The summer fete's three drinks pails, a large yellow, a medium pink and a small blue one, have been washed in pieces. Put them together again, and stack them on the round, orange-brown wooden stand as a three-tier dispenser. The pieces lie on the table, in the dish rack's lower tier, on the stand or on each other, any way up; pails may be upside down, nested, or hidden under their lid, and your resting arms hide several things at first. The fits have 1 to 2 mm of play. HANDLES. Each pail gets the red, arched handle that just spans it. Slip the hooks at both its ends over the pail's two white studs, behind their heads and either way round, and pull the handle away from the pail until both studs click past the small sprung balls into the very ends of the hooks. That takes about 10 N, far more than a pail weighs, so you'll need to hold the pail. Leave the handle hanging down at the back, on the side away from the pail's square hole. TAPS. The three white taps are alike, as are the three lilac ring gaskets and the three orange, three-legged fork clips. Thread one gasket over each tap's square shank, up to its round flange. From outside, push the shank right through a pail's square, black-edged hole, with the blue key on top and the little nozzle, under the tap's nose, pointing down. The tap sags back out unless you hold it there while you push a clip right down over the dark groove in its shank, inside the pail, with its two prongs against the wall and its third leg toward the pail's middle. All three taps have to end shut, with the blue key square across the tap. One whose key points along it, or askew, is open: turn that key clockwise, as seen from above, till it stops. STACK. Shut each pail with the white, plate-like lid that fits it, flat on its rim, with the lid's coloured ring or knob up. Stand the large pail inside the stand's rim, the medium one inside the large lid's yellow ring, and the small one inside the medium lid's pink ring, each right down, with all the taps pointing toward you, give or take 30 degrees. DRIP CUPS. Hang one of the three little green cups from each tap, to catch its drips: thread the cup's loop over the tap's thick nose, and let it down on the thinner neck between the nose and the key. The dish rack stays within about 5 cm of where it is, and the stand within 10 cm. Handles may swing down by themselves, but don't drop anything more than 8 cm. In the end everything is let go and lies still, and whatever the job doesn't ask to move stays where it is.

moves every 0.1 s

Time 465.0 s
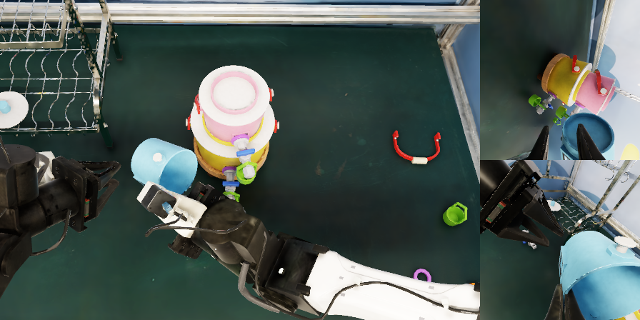C565 R477666314428536560552470580004 L457673325556555563517419555028

R485519506507487471496 L460525505481480515500
R487520506506487472496 L460525504481480515500
R489521505506486472496 L460525502482479515500
R490522504505486472496 L459523501482479516500
R491522503505485472496 L457522499482479517500
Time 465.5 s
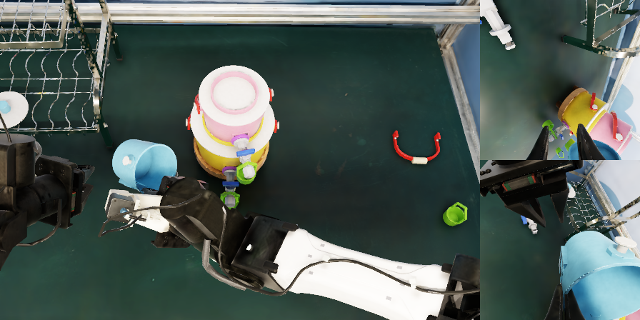C565 R470672316435554554524448582004 L443682326529576558513436576028

R492522502504484472496 L456520499482479517500
R495522502503483473496 L455519496482479518500
R496523501503483473496 L455518493482480518500
R498523500502482473496 L455515490482480519500
R499524499502481473496 L454513488482481520500
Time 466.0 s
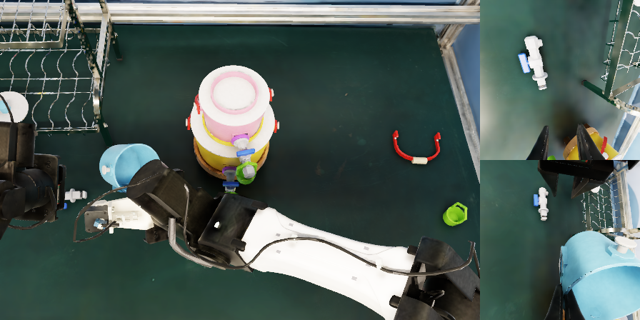C565 R466677318443568547493439579004 L429688326503589546503454589028

R501524497501481474496 L453511486482481521500
R503524497500480474496 L452509484482482522500
R504524496499480474496 L457506483483484521500
R505524495498479474496 L462504483485486519500
R507525494497479475496 L473501485488491514500
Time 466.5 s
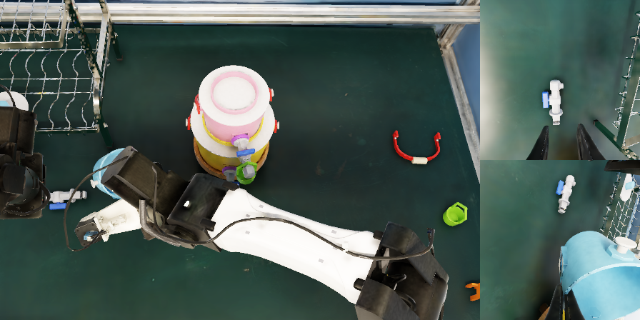C565 R463682319454580539460442571004 L416691323479593530494468595028

R509525492496478475496 L481500487491494510500
R512525491496478475496 L487499490493496508500
R513524490495477475496 L491499492494497506500
R515523489494477476496 L492499493495498505500
R516523488493477476496 L493500494495498505500
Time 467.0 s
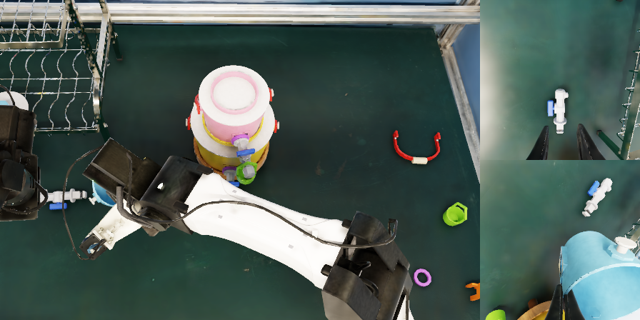C565 R463687318466589530432455557004 L413690322474593526492471596028

R519523487492476476496 L494500495496499504500
R521524485491476476496 L496501496497499503500
R523523484490476476496 L498500497
R524522483489476477496
R525521482488476478496
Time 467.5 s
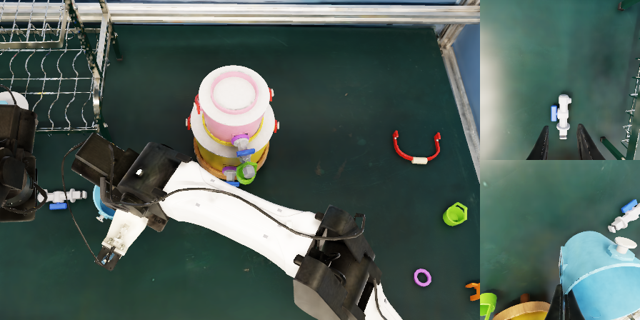C565 R465691317479596520411473537004 L412690321470593522492474596028

R527521481487477479496
R526524482488481482496
R523526483489486485496
R520525485490490488496
R518524487491494490496
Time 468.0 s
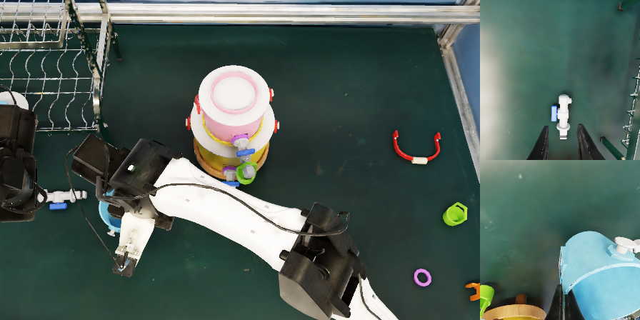C565 R468696315487598513403484521004 L412690321470593522492474596028

R517524488491496491496
R516525489492498491496
R514522490492498492496
R513522491493499493496
R514523490493499493496
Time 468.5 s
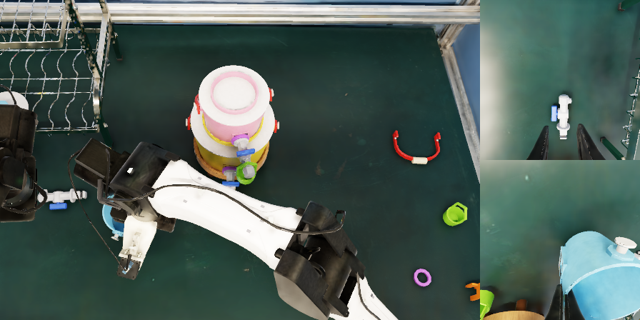C565 R468699315489599512403487520004 L412690321470593522492474596028

R514521490493499493496
R513517491493499494496
R512513492493499494496
R513513491493499494496
R513513490493499494496
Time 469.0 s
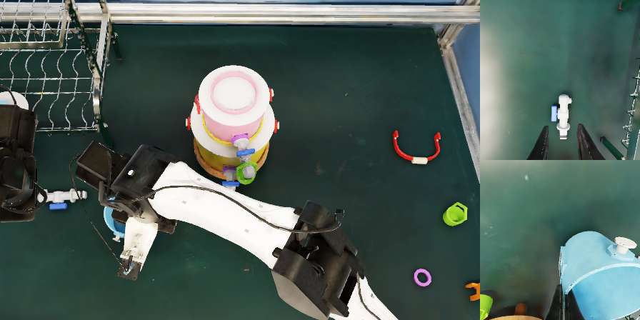C565 R469701315489599512403487520004 L412690321470593522492474596028

R513513490493499494496
R513512491494499494496
R511510492495499494496
R508506494497499496496
R507505495497499496496
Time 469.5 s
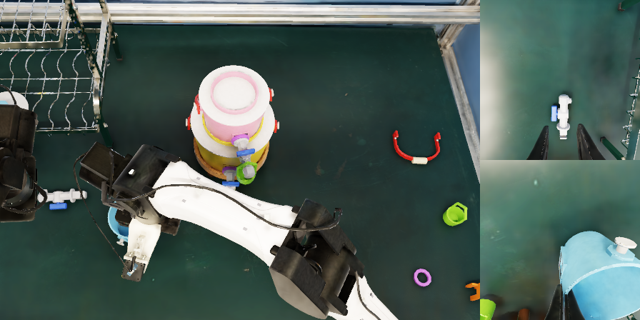C565 R470703314491599508402490519004 L412690321470593522492474596028

R507504495497500496496
R507504495498500496496
R506504496498500497496
R504504498
R504504498
R504504498
R503504498
R503504498
R503504498
R503504498
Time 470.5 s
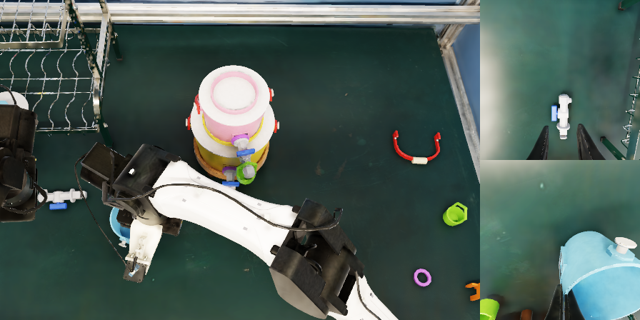C565 R471703313493600506402491519004 L412690321470593522492474596028

R503504499
R503504499
R503504498
R503503499
R503503499
R502503499
R502503499
R502503499
R501501499
R500499500500500500496
R500499500500500500520
R500499500500500500520
R498498501501500501515
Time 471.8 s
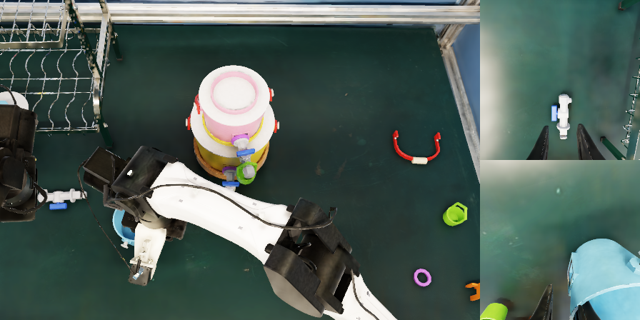C565 R475706311500600503402499520022 L412690321470593522492474596028

R500500500500500500500
R500500500500500500500
R497499502
R490497505503500505500
R483489509505500509500
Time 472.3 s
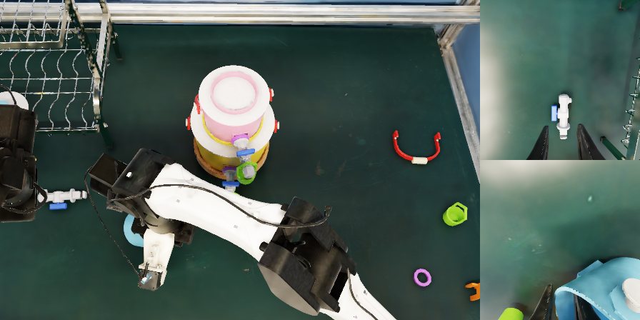C565 R480709309509600498402509519022 L412690321470593522492474596028

R482488510505500510500
R482488510506500510500
R480486510506500512500
R477483511507500514500
R474480512508500517500
R471477513508500519500
R468474514508500520500
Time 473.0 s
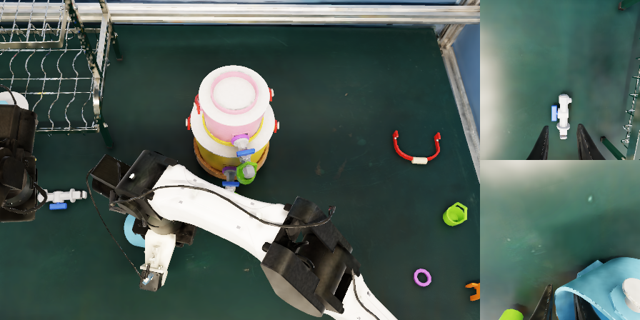C565 R480709308507600499402507520022 L412690321470593522492474596028

R465472515508500522500
R461470515509500523500
R458468516510500524500
R459467516510500523500
R459466517510500522500
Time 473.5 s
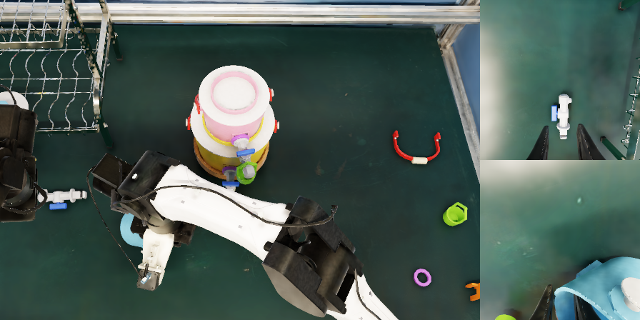C565 R478709309502600498402503520022 L412690321470593522492474596028

R460465517510500522500
R460464518510500521500
R459463518511500521500
R458462519511500522500
R458463519511500522500
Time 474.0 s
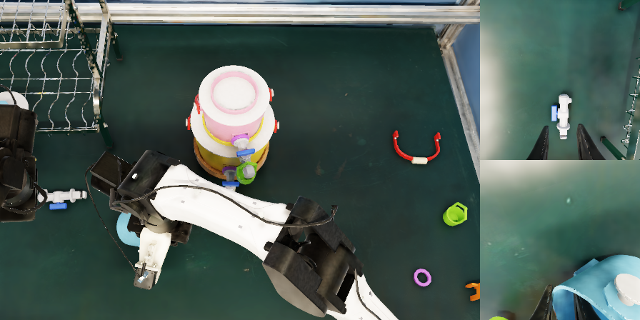C565 R476709309499600499402500520022 L412690321470593522492474596028

R460463519511500521500
R462463518510500520500
R463463518510500519500
R464464518510500519500
R466465517510500518500
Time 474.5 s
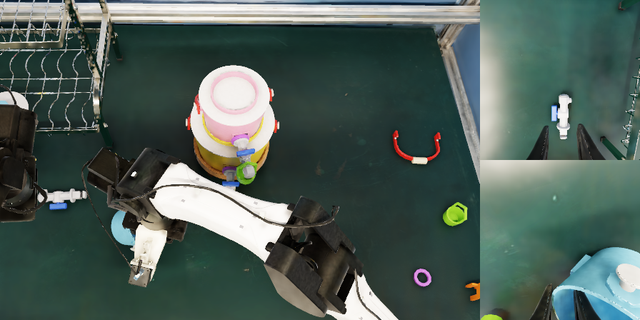C565 R472707311494600500402494520022 L412690321470593522492474596028

R470470515509500516500
R476473512507501514500
R482477508506501511500
R488481505504500508500
R493489503503500504500
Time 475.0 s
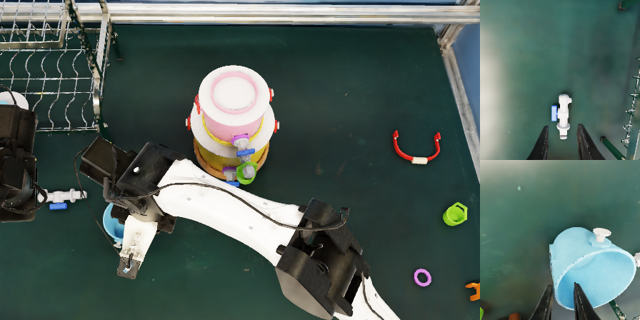C565 R466701314482598506404481519022 L412690321470593522492474596028

R497499501
R499503500
R500504499
R500504500
R501504500
R501504500
R501504501
R501504501
R501504500
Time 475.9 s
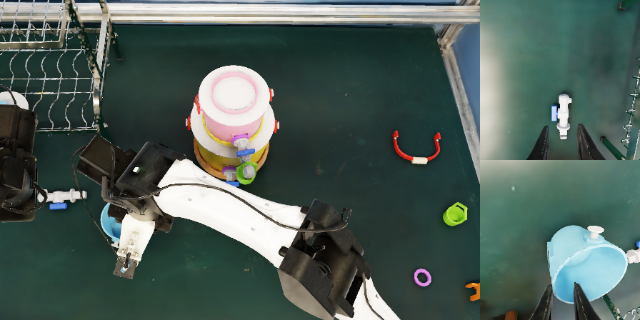C565 R465699314480598508404479519022 L412690321470593522492474596028

R502505500
R502506500
R502505500
R505493498
R507481496
R510470495
R511462494
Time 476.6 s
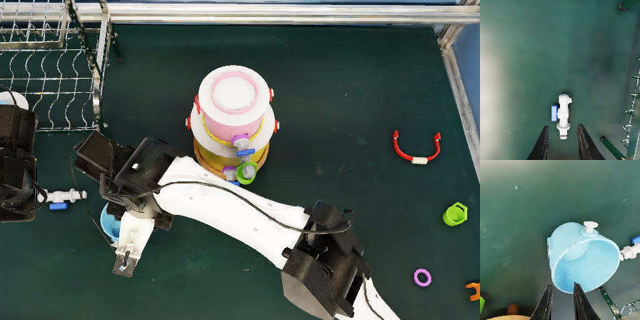C565 R466695314480598508404479519022 L412690321470593522492474596028

R511470494
R510478494
R509486495
R507486496
R505486497
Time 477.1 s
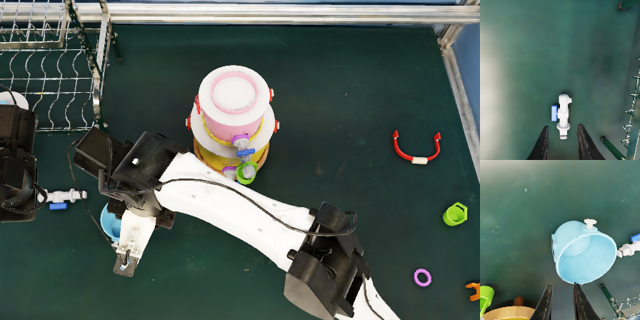C565 R467692313482598507404482519022 L412690321470593522492474596028

R504486497
R503486498
R502488499
R502494499
hold
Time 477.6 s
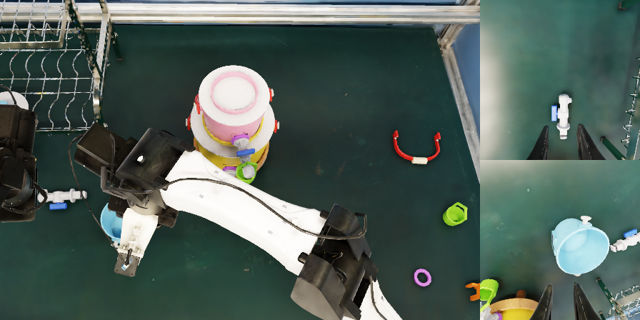C565 R468687312481598508404479519022 L412690321470593522492474596028

R500504500
R500504500
R500504500
R500504500
R500504500
R500504500
R500503500
R500503500
R500503500
R514498504499504499500
R527492508498507499500
R528488509499507500500
R531475513501509503500
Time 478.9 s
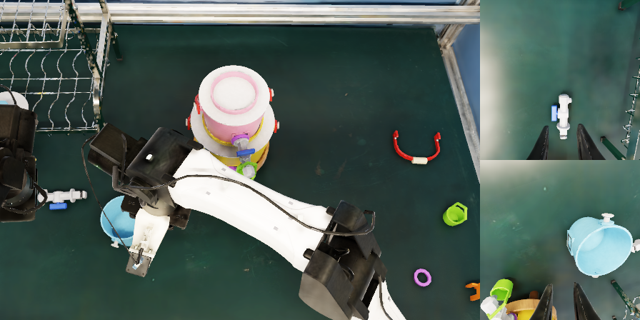C565 R474690312486599505404485522022 L412690321470593522492474596028

R535469513501510504500
R539470512501511504500
R530477510501509504500
R531481507500509503500
R533483505499510503500
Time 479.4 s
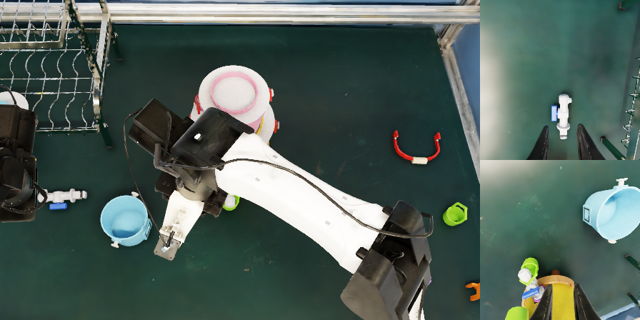C565 R487681316484598508407483534022 L412690321470593522492474596028

R539482504499511503500
R531482505500510504500
R531482502500510504500
R533484498500510503500
R540487496499511503500
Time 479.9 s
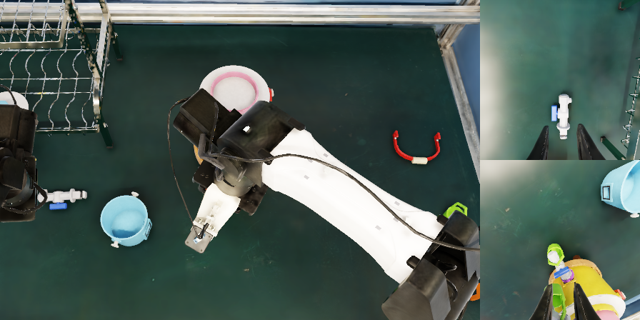C565 R503677317486599509413484546022 L412690321470593522492474596028

R532487499500509503500
R532488499500510504500
R534492498499512504500
R541494497498514503500
R529492499500511504500
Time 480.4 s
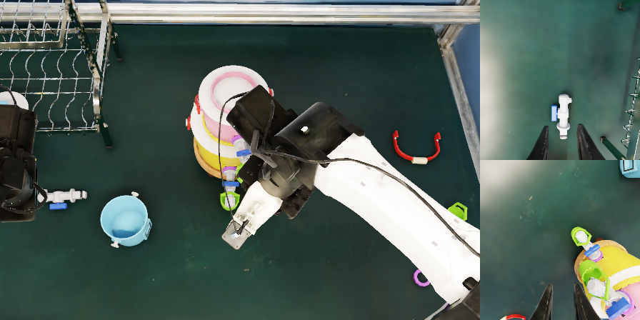C565 R519674316487599510421483559022 L412690321470593522492474596028

R528494501500512504500
R532498501499515504500
R536500502498517503500
R538499504499519504500
R537499504500520505500
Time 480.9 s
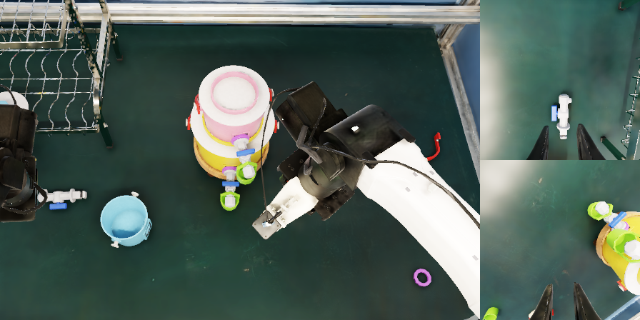C565 R534675317488599510435484575022 L412690321470593522492474596028

R530500503500517504500
R531500504500518505500
R532501504500520505500
R527501504500517504500
R527501503501518504500
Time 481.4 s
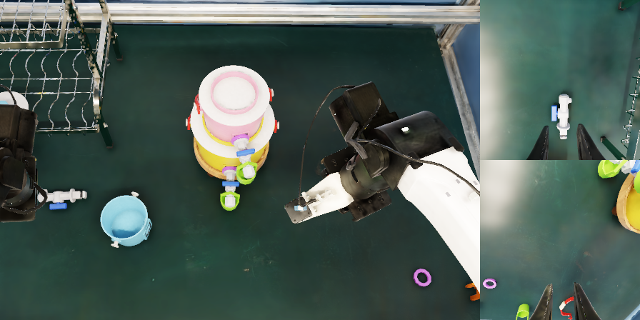C565 R548676317489599511455485588022 L412690321470593522492474596028

R530502503501520505500
R538505501500524505500
R540504502500526505500
R537504501501526505500
R535505500501526505500
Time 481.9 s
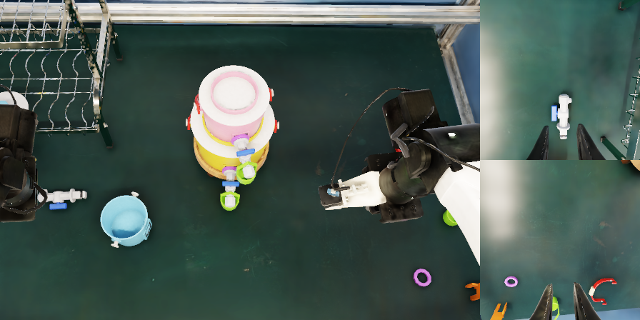C565 R565680317491599512487487598022 L412690321470593522492474596028

R535505499501526505500
R534505498502526505500
R534505497502526505500
R533504496502526505500
R532504496502526505500
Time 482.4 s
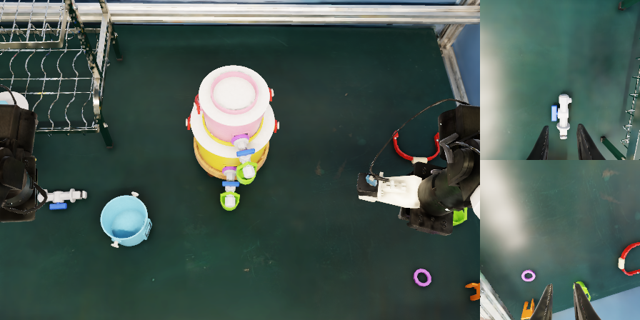C565 R579683314492599513519489598022 L412690321470593522492474596028

R532505495503526505500
R530505493503526505500
R530504492503526504500
R529504491503526504500
R529505490503526504500
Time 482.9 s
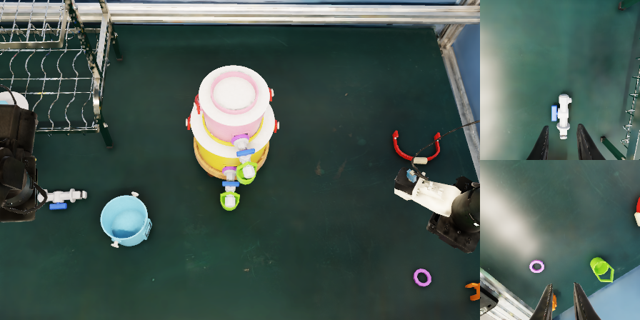C565 R594686309494599514556492583022 L412690321470593522492474596028

R528505488503526504500
R527505487504526504500
R526505486504526503500
R525505485504526503500
R524505485504526503500
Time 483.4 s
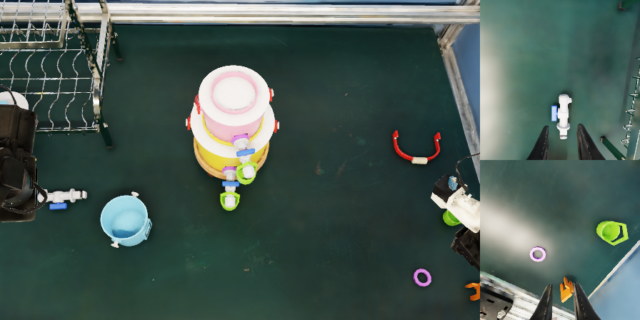C565 R604689302495599515579494561022 L412690321470593522492474596028

R523505484504526503500
R522505483504526503500
R521505482505526503500
R519505481505526502500
R518505480505526502500
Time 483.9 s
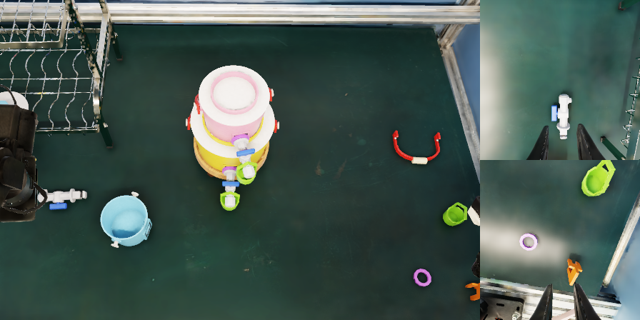C565 R614693291498599517597498526022 L412690321470593522492474596028

R516505481505526502500
R515505483504524501500
R512504489504518501500
R510503492504515500500
R509503493504513500500
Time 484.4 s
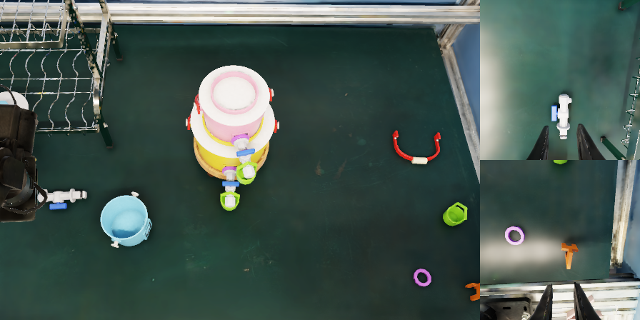C565 R618696283500598517600501499022 L412690321470593522492474596028

R508503494504512500500
R507502496504510499500
R507503499504507499500
R506505501504505499500
R506506503504504499500
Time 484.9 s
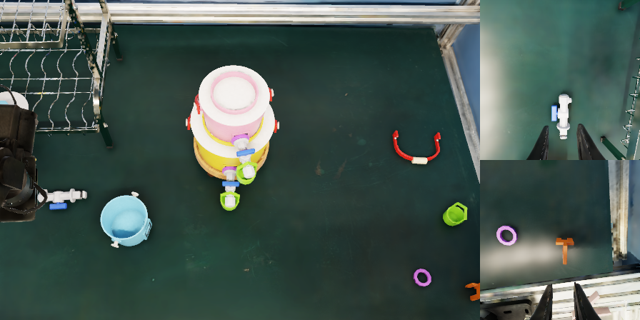C565 R619697281500598518599502489022 L412690321470593522492474596028

R505507503504504499500
R505504504504503499500
R505502504503502499500
R506500504503502499500
R505500504503501499500
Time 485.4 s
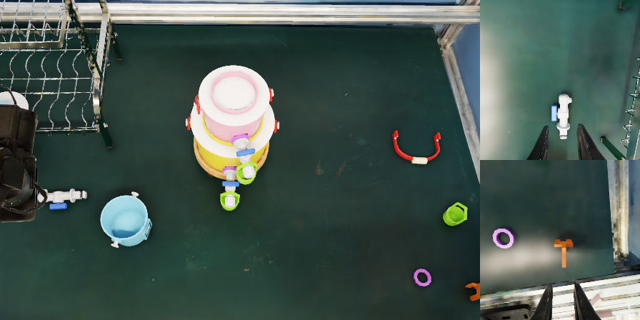C565 R620699281501598519599501487022 L412690321470593522492474596028

R504500503503501499500
R504500503503501499500
R503500503
R502500502
hold
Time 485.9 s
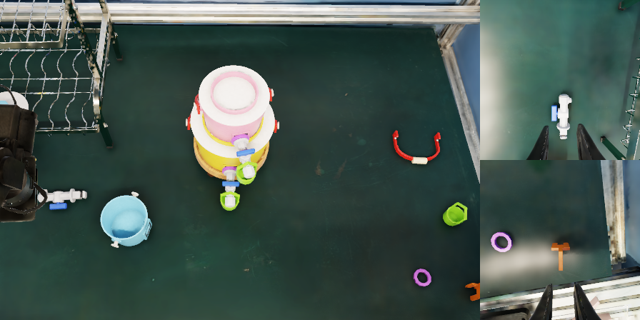C565 R621699282502598521599500486022 L412690321470593522492474596028

hold
hold
hold
R499508501
R498516502499500501500
R499514502
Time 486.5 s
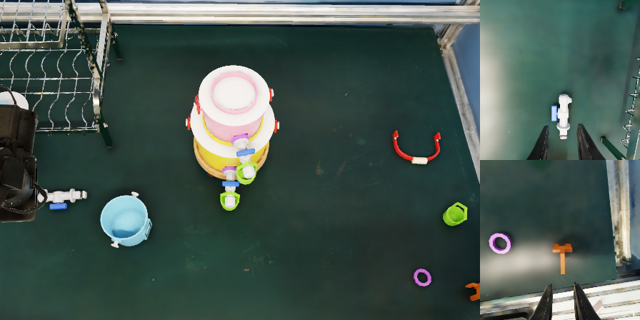C565 R620702281501598521599503485022 L412690321470593522492474596028

R502512504
R504509505
R502508504
R502508504
R503507504
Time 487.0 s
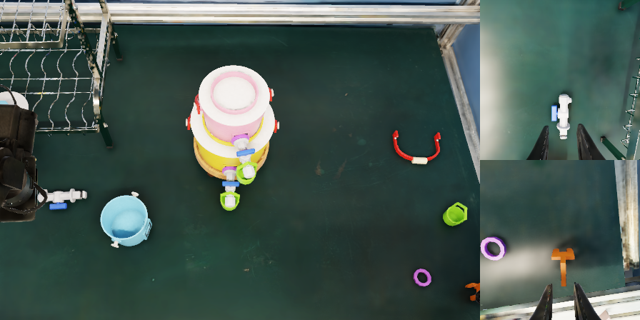C565 R620706282501598521599503484022 L412690321470593522492474596028

R502508505
R501508504
R502508504
R502508504
R502506504
